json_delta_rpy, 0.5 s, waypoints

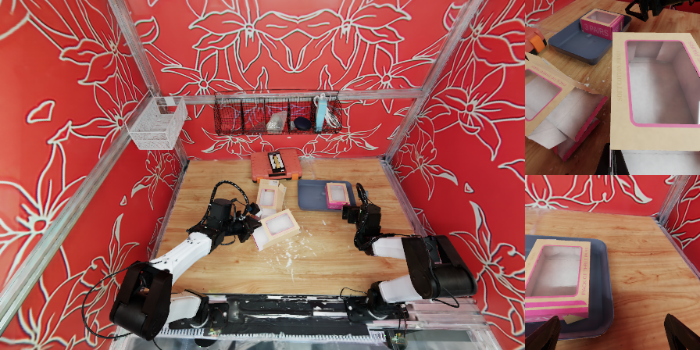R 361 -342 87, 88 -27 -39, -22 -96 16, 93. L 273 87 130, 34 -78 -52, -92 -39 -1, 2. Camera -135 55 868, 67 1 -74, -3 -100 -4

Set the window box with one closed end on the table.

{"right": {"position": {"x": 0.0, "y": 0.0, "z": 0.1}}, "left": {"position": {"x": -33.3, "y": -5.7, "z": -81.4}, "rotation": {"roll": 0.4, "pitch": 2.1, "yaw": -27.7}, "grip": 0.00}}
